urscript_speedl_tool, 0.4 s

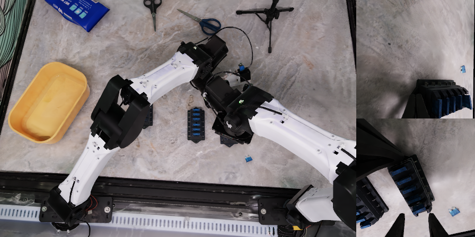R 125 781 214, 3 100 9, 91 1 -41, 30. L 124 826 296, 56 72 -40, 11 -55 -83, 0. Camera 845, -3 95 31, 100 3 0

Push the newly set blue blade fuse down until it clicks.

speedl(in_tool([0.002, -0.001, 0.000, -0.01, 0.01, 0.00]), a=5) # right
rq_move(229) # right
speedl(in_tool([0.000, 0.000, 0.000, 0.00, 0.00, 0.00]), a=5) # left
rq_move(255) # left
